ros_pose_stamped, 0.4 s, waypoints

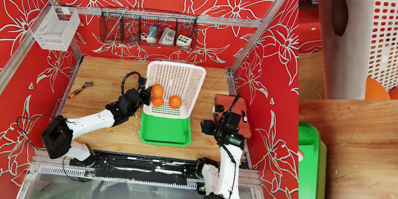R 212 -306 162, 59 16 -79, 2 -98 -19, 60. L 344 14 257, 88 -43 -20, -42 -90 8, 9. Camera -154 -16 971, 51 3 -86, 10 -100 2
right_pose: {position: {x: 0.2124, y: -0.3060, z: 0.1615}, orientation: {x: -0.947, y: 0.020, z: -0.307, w: 0.092}}
right_gripper: {position: 0.0596}
left_pose: {position: {x: 0.3443, y: 0.0136, z: 0.2572}, orientation: {x: 0.762, y: -0.143, z: 0.609, w: 0.170}}
left_gripper: {position: 0.0091}

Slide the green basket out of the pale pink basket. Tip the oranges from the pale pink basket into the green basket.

right_pose: {position: {x: 0.2124, y: -0.3059, z: 0.1616}, orientation: {x: -0.947, y: 0.020, z: -0.307, w: 0.092}}
right_gripper: {position: 0.0598}
left_pose: {position: {x: 0.3269, y: 0.0192, z: 0.2823}, orientation: {x: 0.706, y: -0.141, z: 0.675, w: 0.163}}
left_gripper: {position: 0.0000}
